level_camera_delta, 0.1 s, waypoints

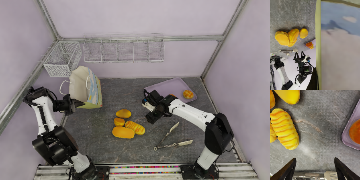R 112 774 417, -19 96 20, 72 0 70, 80. L -301 627 420, 65 60 47, -25 -42 87, 2. Camera 881, 0 77 64, 100 0 0

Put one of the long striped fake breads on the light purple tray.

R467491462502478502501 L499500500500500500498
